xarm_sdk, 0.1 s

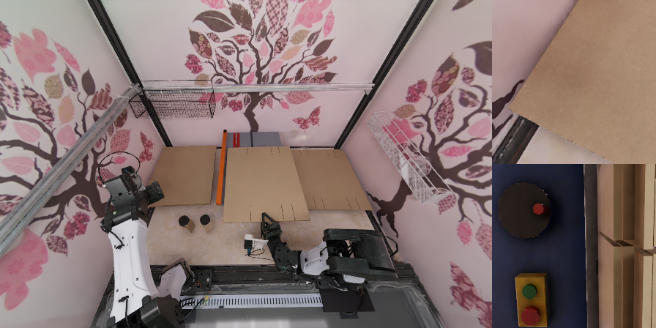R 197 -11 127, 95 31 -6, 7 -2 100, 59. L 268 455 247, 67 35 -66, 46 -89 0, 75. Camera -58 63 800, 64 0 -77, -2 -100 -1
right.set_servo_cartesian([196.7, -11.2, 127.5, 93.6, -2.4, 108.0])
right.set_gripper_position(549)
left.set_servo_cartesian([268.5, 454.5, 247.5, -179.8, -48.8, 27.5])
left.set_gripper_position(697)

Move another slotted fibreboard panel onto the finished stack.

right.set_servo_cartesian([169.4, -21.7, 104.0, 96.9, 3.9, 109.2])
right.set_gripper_position(540)
left.set_servo_cartesian([268.6, 454.5, 247.3, -179.9, -48.8, 27.5])
left.set_gripper_position(698)
